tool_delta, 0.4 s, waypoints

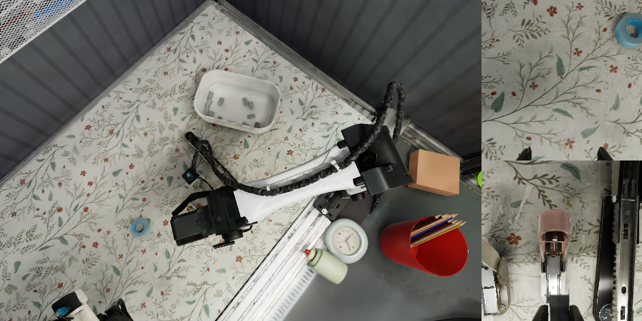R -56 678 81, -16 95 28, 73 -8 68, 11. L -278 630 -160, -30 87 39, 80 0 60, 47. Camera 760, 0 96 27, 100 0 0

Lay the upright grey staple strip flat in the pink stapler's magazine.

R497503506497500499497 L500500500500500500501
